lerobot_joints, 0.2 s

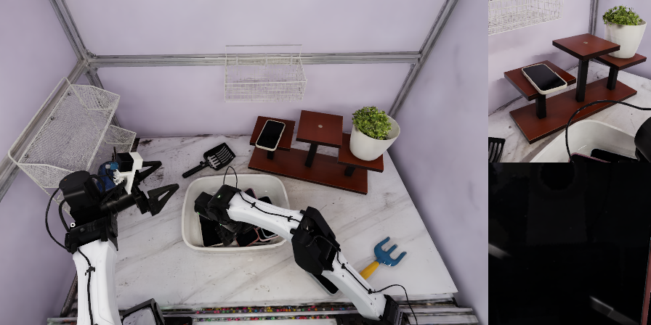R joints 58 143 129 -83 19 32, 283 53 43, 21 -27 -94, 42 -84 34, 88. L joints 23 58 51 -8 75 12, 287 250 339, 60 -80 -7, -80 -60 3, 89. Camera -116 57 878, 64 -1 -77, -2 -100 0
{"right_j1.pos": 58.3, "right_j2.pos": 142.7, "right_j3.pos": 128.6, "right_j4.pos": -82.5, "right_j5.pos": 19.0, "right_j6.pos": 32.4, "right_grip.pos": 99, "left_j1.pos": 23.2, "left_j2.pos": 57.7, "left_j3.pos": 51.2, "left_j4.pos": -7.5, "left_j5.pos": 75.2, "left_j6.pos": 12.0, "left_grip.pos": 99}

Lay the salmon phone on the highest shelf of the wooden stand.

{"right_j1.pos": 58.3, "right_j2.pos": 141.9, "right_j3.pos": 127.6, "right_j4.pos": -80.8, "right_j5.pos": 18.2, "right_j6.pos": 30.7, "right_grip.pos": 100, "left_j1.pos": 23.2, "left_j2.pos": 57.7, "left_j3.pos": 51.2, "left_j4.pos": -7.5, "left_j5.pos": 75.2, "left_j6.pos": 12.0, "left_grip.pos": 100}
